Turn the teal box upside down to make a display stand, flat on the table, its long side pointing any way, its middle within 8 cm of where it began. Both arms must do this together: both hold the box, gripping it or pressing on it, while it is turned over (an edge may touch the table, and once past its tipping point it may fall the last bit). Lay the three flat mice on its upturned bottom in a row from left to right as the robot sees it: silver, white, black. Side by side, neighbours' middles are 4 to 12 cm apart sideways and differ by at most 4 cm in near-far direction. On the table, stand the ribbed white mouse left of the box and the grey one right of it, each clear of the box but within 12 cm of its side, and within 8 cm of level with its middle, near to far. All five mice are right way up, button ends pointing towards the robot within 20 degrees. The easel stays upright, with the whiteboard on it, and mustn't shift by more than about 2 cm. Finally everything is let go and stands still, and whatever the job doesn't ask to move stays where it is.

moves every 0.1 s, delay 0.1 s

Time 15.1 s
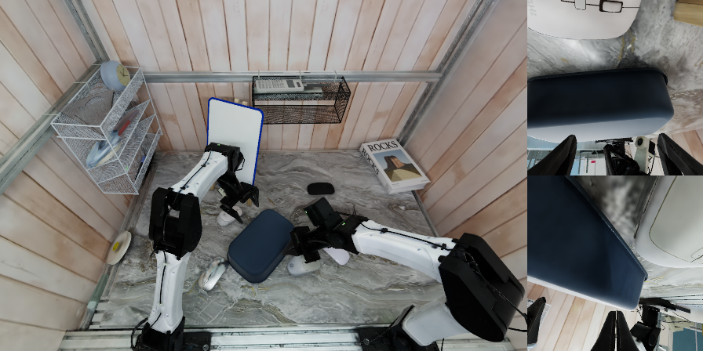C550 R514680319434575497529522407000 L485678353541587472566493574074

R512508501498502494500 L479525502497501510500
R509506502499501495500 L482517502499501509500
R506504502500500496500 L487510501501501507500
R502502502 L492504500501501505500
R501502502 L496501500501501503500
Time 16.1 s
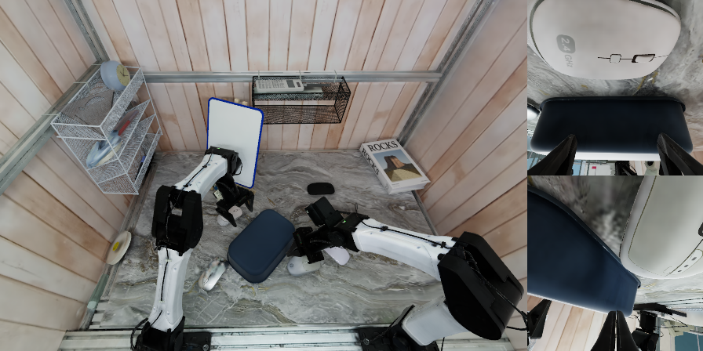C550 R517682319438579497530519406000 L480684353532589469567501574074

L502497501
L502497501
L502497501
L501497502
R503489497500501501540 L497488505501500499511
R507479494500501501540 L494479507501501499511
R529468492506505495540 L498471497512517496507
R550459493512509490540 L501471485520532494500
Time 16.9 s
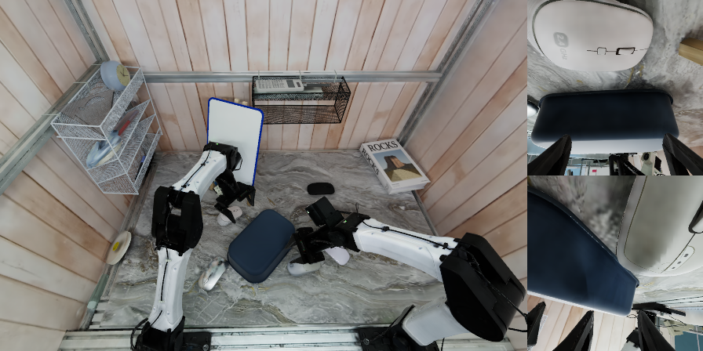C550 R521677318439579500528522406056 L480678355533591474572494569085

R574468498514513483537 L514477472528547493500
R591487500513514477518 L529474473538556491500
R602508499506513470500 L544480479540564490500
R605517496502511466500 L550489486539567491500
R604516494498508467500 L551499495536568492500
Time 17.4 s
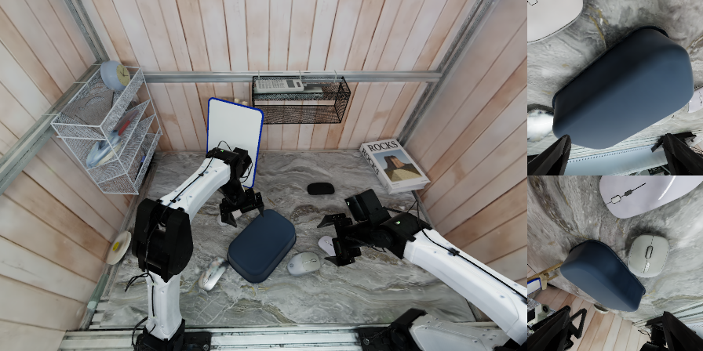C550 R550667323459588525515533407084 L491670342530594485595471507085

R602511493496505468500 L550505496533569494500
R599506494494502472500 L550504498531570494500
R595500496494499476500 L551504498530571494500
R584499497493497481500 L554506501528572493500
R573501495492494485500 L557511502526572493500
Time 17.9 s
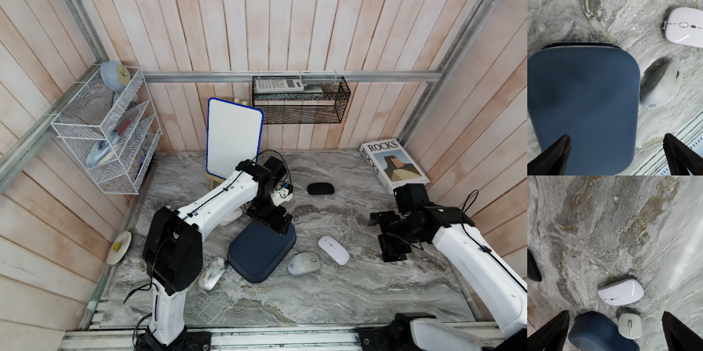C550 R592669327493597524510524404084 L513670337528596492553477418085

R552501494493492489500 L561516500524572493500
R538500494494492492500 L564518497523571493500
R520499494496493495500 L569518493521568492500
R509500494497495497500 L572520490518564491500
R503500493498496498500 L566522488514554492500
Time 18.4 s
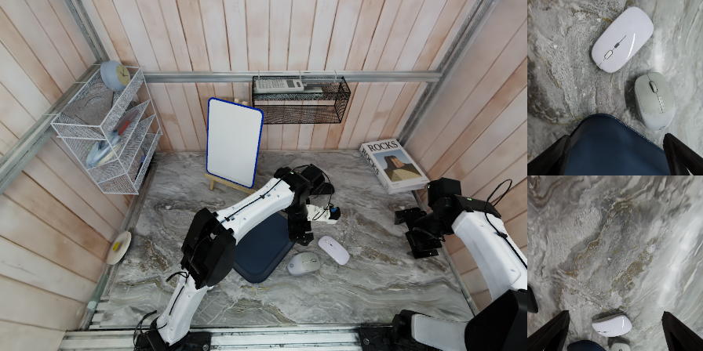C550 R604669327499598520516520403084 L537675335530595491478498402085

R502500493498498499500 L558524486509546493500
R502500494 L542522486504534495500
R501500494 L530519487501525496500
R501500495 L514514488498516498500
R500500496 L506510490497509500500
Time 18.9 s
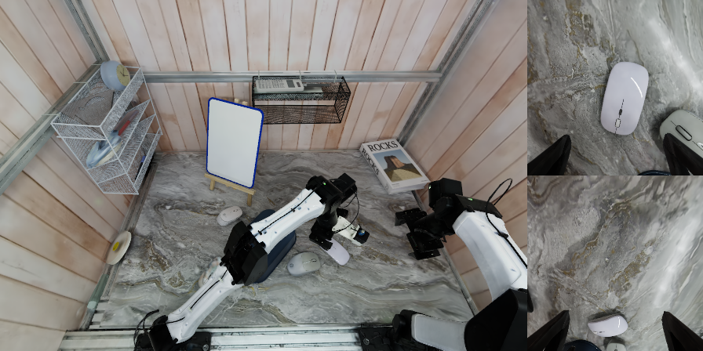C550 R605669326499598518518518403084 L555681333532594489440511421085

R500499498 L502508491496505500500
R500499498 L503508492496503500500
L503510493496503500500
L505510494496502499500
L505510495497502499500
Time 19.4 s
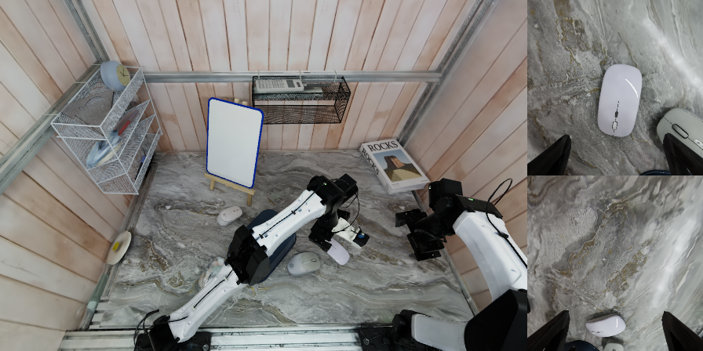C550 R605669325499598518518518403084 L554681331531594486437509423085

L504505497
L504500498
L503498500
L502498501
hold
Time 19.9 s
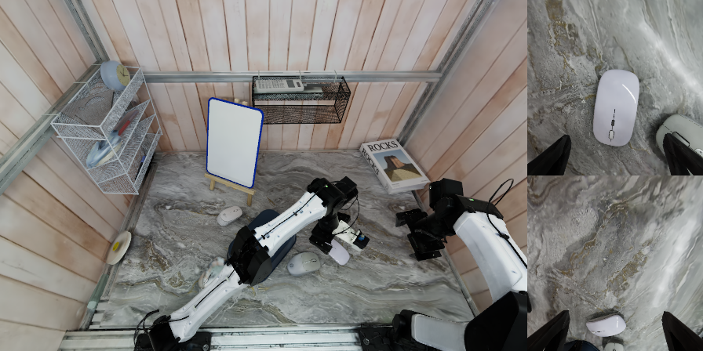C550 R605669325499598518518518403084 L555682330532593484437508423085

hold
L500502501
hold
hold
hold
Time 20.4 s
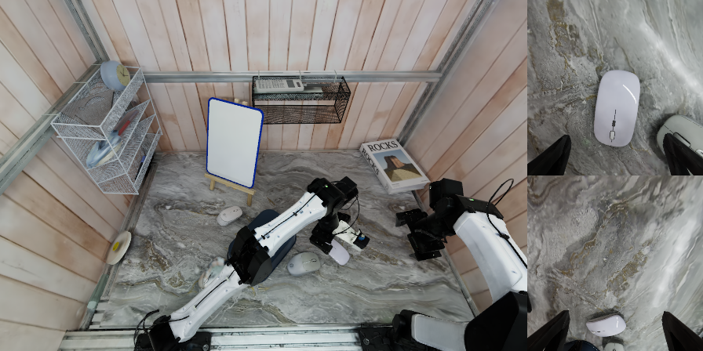C550 R605669325499598518518518403084 L555683330532593484436508424085

hold
L504510501503507499500
L508520501506514497500
L510529500506514497500
L509534498504511498500
L508521499504507497500
L514495505507504492500
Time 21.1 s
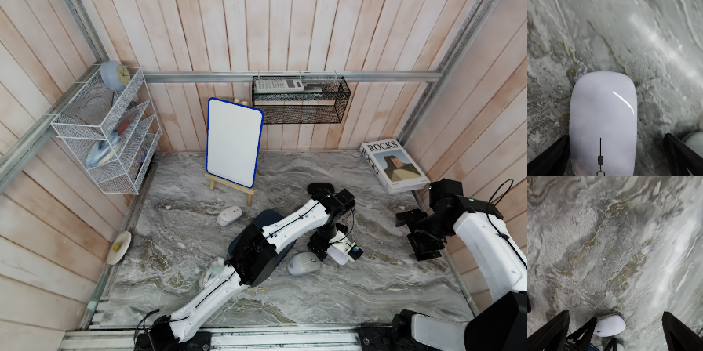C550 R605669325499598518518518403084 L555698328526594479427505432085

L500500500500500500500
L500500500500500500500
hold
L498500499
L498501499
